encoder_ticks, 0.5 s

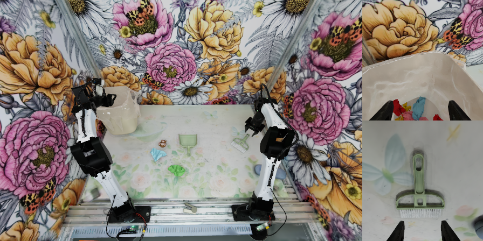R joints -12 133 125 -87 -3 33, 423 -385 90, -7 7 -100, -71 -70 0, 41. L joints 27 116 112 -25 37 16, 555 461 294, 89 -24 -38, -24 -97 3, 66. Camera -125 56 884, 64 -1 -77, -1 -100 0
1908,3559,3468,1063,2014,2427,41,2351,3368,3327,1767,2472,2230,66

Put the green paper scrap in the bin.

1908,3559,3468,1063,2014,2427,42,2306,3228,3283,1646,2455,2261,86
